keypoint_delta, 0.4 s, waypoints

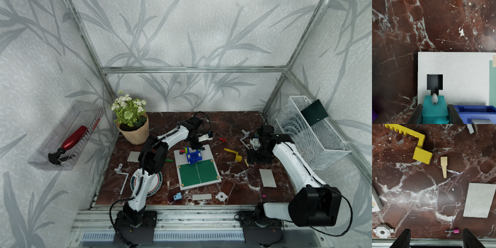R 357 749 370, 0 99 13, 100 0 0, 59. L 82 841 522, 42 90 10, 21 0 -98, 27. Camera 902, 0 77 64, 100 1 0

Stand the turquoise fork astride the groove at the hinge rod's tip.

R499500500497500500506499500 L500502499504500486498500516
